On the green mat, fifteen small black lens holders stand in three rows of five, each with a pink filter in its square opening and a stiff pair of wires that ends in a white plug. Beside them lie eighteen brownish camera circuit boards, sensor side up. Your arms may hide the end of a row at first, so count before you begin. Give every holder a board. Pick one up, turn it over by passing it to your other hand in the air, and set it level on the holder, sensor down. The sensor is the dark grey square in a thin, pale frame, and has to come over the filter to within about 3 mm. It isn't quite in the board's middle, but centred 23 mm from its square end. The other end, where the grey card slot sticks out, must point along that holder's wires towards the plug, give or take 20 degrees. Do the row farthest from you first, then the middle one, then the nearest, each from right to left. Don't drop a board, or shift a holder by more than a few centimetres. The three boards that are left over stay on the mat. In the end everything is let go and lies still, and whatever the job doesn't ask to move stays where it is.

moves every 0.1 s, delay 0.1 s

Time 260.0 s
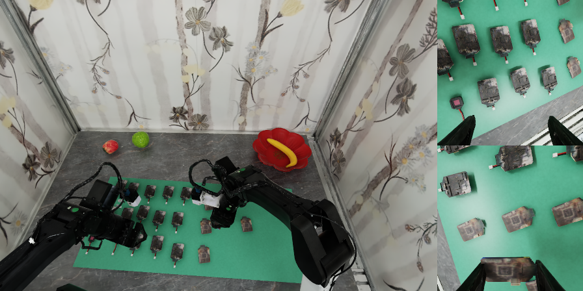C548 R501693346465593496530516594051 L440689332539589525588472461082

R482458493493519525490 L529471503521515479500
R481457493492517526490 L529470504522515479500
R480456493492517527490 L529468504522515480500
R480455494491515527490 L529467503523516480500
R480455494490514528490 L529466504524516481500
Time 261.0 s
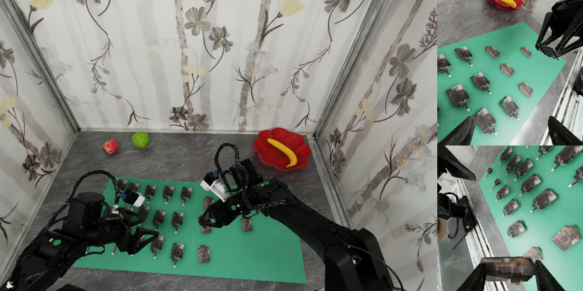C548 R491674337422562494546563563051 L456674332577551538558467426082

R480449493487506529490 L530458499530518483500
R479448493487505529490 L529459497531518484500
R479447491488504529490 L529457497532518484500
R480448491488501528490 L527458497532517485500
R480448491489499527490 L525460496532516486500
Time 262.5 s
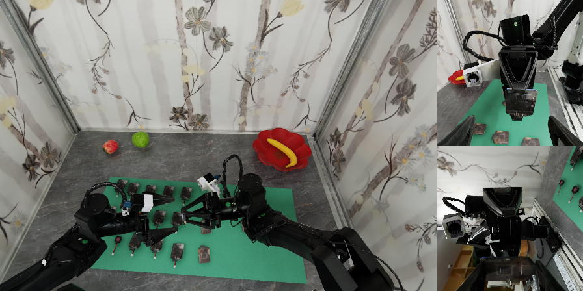C548 R478657332402505483504600508051 L474657333598506521520509402082

R493481498509500507490 L507488494509503496500
R493482500509500506490 L506488495508502496500
R493482501509501506490 L505488496508502496473
R494482502509501506490 L505488497508501496473
R495481503509501506490 L503488497508501497485
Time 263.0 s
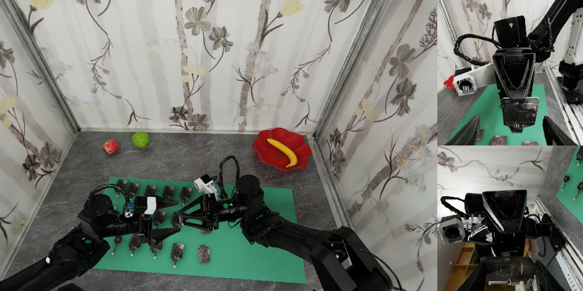C548 R476657330402505481503600507051 L476658332598505518518509402057

R495481504509502506490 L502487497508501497500
R496480504510502506490 L501486497508501496500
R496480504510502506490 L501486497508501496500
R497481503509501506490 L501486497508501496500
R498485502508501505490 L501488497507501497500
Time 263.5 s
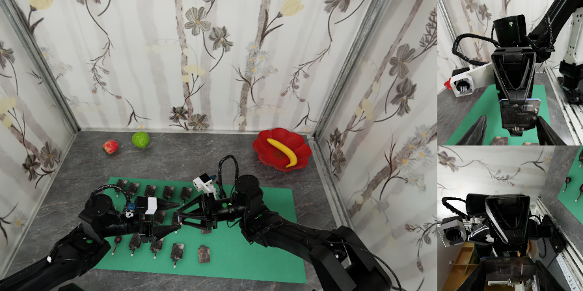C548 R475655331402503482501599510051 L476657332598504518518512402056

R499490501506501504490 L501491497505501498500
R500495500503501502490 L501494498504500498500
R500497500 L500496498
L500498499
hold
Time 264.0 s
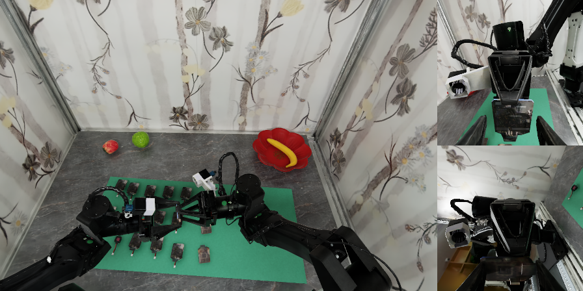C548 R475652331401501483499599515051 L477654331598500518517517403056

L499503500
L499504500
L500504500
L500503500
L500502500
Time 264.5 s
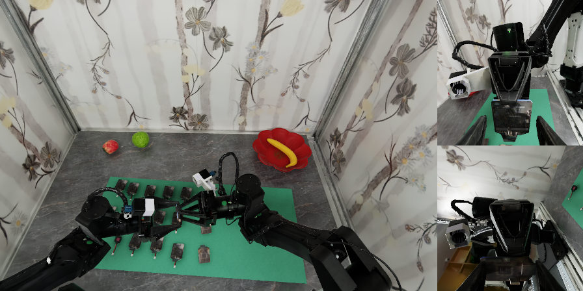C548 R475652331401501483499599515051 L476654331598500518518517403056

hold
hold
hold
hold
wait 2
L500501500499500501468
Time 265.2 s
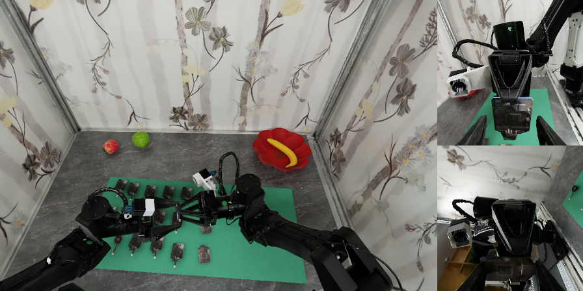C548 R475652331401501483498599516051 L476654331598500518518517403056

L500501500499500501468
L500501500499500501483
L500500501499500500492
L500500501499500500492
L500500501499500500492
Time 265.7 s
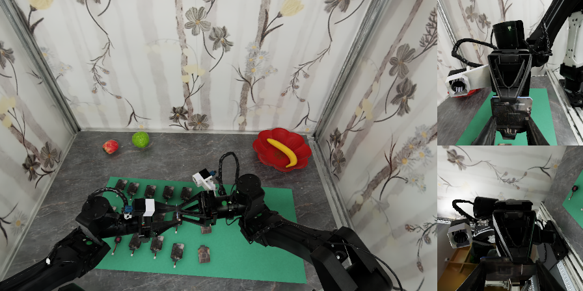C548 R475652331401501483498599516051 L476655331598501518518516403033

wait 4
R501501500500500500525
R501501500500500500525
R501501500500500500517
L500498500
L500497500
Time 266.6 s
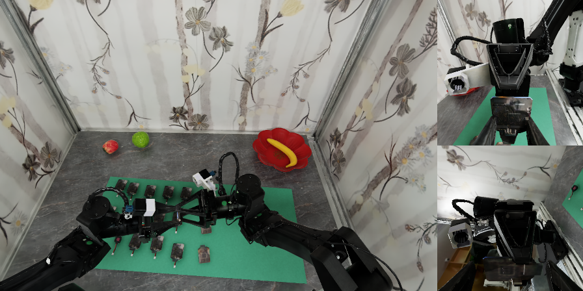C548 R475652331401501483498599515075 L476655331598501518518515403033

L500497500
R506501500 L495498499
R511501501 L490498498
R514502501504501497500 L487499497498498501490
R515503503509503495500 L486500495494495503490
R515505503513504492500 L485504494490493505490
R515509504514504490500 L484509497486491506490
R516512508515505488494 L481514502484489507490
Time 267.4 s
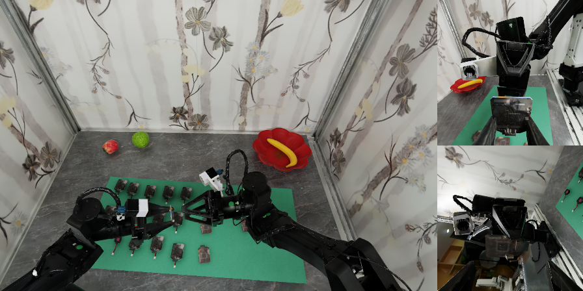C548 R481651330401508486504597526075 L471654329597504522522511403033

R518515510516505487494 L479515503483488507490
R522519512517505485500 L475517503482487508490
R525523512517504484500 L473519501482486509490
R527526512518502482500 L470522501481486509490
R528528511519500480500 L469525499480486510490
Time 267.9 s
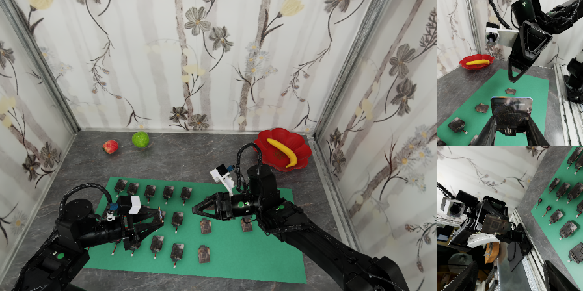C548 R489656335403526497522587544070 L462658330591518536538495408033

R528529510519498478500 L469528499479486511490
R528531510519497477500 L470528496480487512490
R528535509517495476500 L471530496480487512490
R528539510515494475500 L470530495481487512490
R528541510513493475500 L471530494482488513490
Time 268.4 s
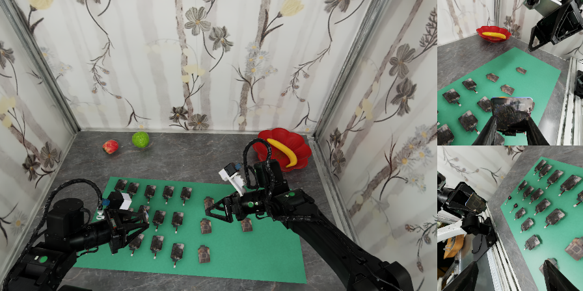C548 R499664340413549505540565565070 L450667331579539547557480420033

R528540510513492475500 L471529494482488513490
R528538510512490475500 L472530495482488514490
R528537510512489475500 L472531495482488514490
R527536511511488475500 L472531495482489514490
R528537510510487475500 L471530495482489514490
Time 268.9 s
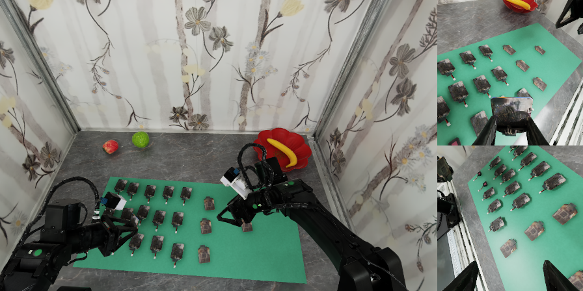C548 R509676344430571508548538579070 L440677331564561547573474437033

R527537510508486475500 L471529495482489515490
R527537510507485475500 L472529495483490515490
R527537510506485475500 L472529495483490516490
R527537509506484476500 L472529496483490516490
R527537508504483476500 L472529496483490516490
